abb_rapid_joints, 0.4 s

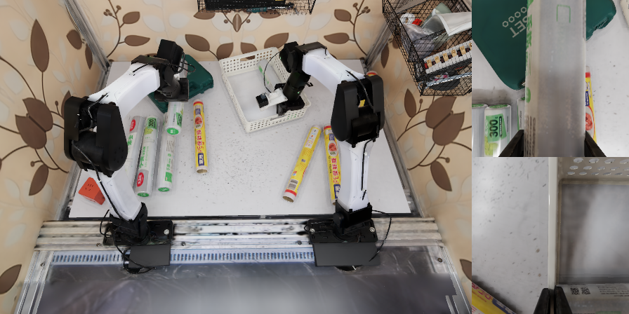R joints 17 124 106 -71 -11 -92, 394 -148 93, -5 20 -98, 95 32 2, 6. L joints -19 102 83 -46 -7 -15, 423 204 149, 45 0 -89, 0 -100 0, 48. Camera -194 17 839, 48 -1 -88, -1 -100 0
T_ROB_R: MoveAbsJ [16.6,123.5,105.7,-71.2,-11.5,-91.6], vmax, fine, tool0;
T_ROB_R: g_MoveTo 6.3;
T_ROB_L: MoveAbsJ [-18.9,102.3,83.3,-46.1,-7.3,-15.0], vmax, fine, tool0;
T_ROB_L: g_MoveTo 47.8;

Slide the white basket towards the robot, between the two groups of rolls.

T_ROB_R: MoveAbsJ [22.7,115.3,89.5,-62.0,-11.3,-77.6], vmax, fine, tool0;
T_ROB_R: g_MoveTo 0.2;
T_ROB_L: g_MoveTo 35.0;
